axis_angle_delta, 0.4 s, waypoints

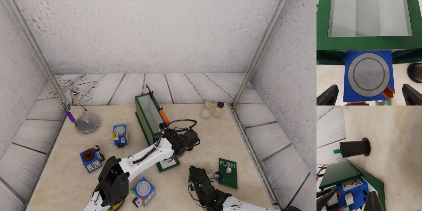R 267 -188 70, 87 5 -49, -49 -4 -87, 0. L 361 -62 122, 58 18 -80, 33 -94 3, 94. Camera -75 5 863, 69 -4 -72, -4 -100 2

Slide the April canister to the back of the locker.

right position: 3.5 11.8 0.7; rotation: 0.19 -0.19 0.96 18.9
left position: -4.8 2.6 5.1; rotation: 0.92 0.09 0.39 1.3; gripper: 9.4
